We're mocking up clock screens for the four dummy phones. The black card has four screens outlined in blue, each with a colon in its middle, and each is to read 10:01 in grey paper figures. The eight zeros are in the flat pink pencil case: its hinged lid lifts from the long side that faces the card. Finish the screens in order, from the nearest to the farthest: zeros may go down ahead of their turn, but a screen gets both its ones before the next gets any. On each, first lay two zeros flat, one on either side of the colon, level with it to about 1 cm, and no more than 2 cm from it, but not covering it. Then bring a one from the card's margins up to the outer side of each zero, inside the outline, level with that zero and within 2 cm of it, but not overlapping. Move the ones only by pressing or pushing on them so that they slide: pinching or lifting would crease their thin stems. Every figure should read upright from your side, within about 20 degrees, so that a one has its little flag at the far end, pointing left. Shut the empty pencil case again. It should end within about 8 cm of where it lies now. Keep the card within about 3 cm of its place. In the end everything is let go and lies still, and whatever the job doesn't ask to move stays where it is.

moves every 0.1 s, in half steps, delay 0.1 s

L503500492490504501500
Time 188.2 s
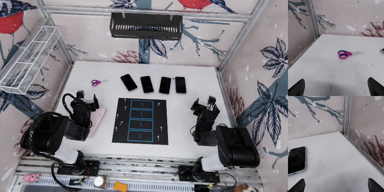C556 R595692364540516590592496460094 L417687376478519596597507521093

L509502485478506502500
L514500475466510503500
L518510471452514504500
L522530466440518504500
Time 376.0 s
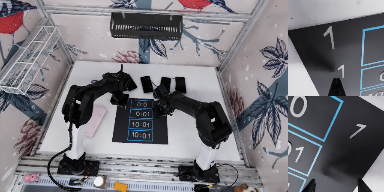C556 R533713355489597520589501545063 L470713372509599493597490479000

R509484511508498499500 L508484495
R507484510506498500500 L506484498
R505486508 L506486496
R502490504 L506488496
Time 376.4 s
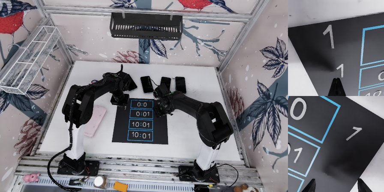C556 R534712356489597522589499546063 L470712372510599493598489481000

R500496502 L504492496
L502496496
hold
hold
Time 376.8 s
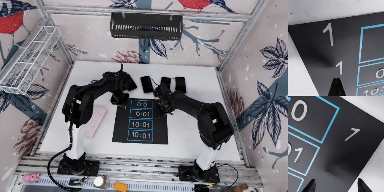C556 R534711357489597523588499547063 L470711372510599491598489482000

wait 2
R498510502500502502500 L504508504
R498524502 L508516505
R498532502 L512522505
R500540498 L514528505
R502542494 L514528505
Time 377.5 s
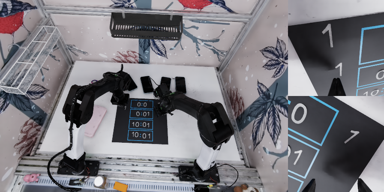C556 R534712357488596525589499546063 L471712372510599491598489482000

R503542492 L510524505
R505544486492502499500 L508518503
R507544481490502499500 L504514504
R505546482490502497500 L504512502
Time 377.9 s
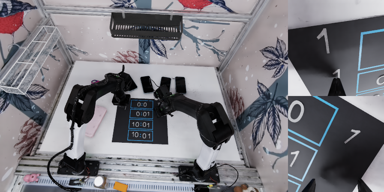C556 R535714357488596526589499546063 L472714372510599492598489482000

R506552479488502497500 L504512500
R505546484490502497500 L504512500
R503540484490500497500 L502510500
R501532488492502499500 L500508498
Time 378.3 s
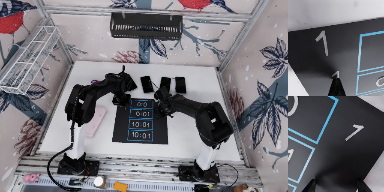C556 R535717356489596524589499546063 L473715373510599492598489482000

R501532488492502499500 L500504498
R501530488492502499500 L498502498
R503532488492502499500 L498502496
R503528488492502499500 L498502496
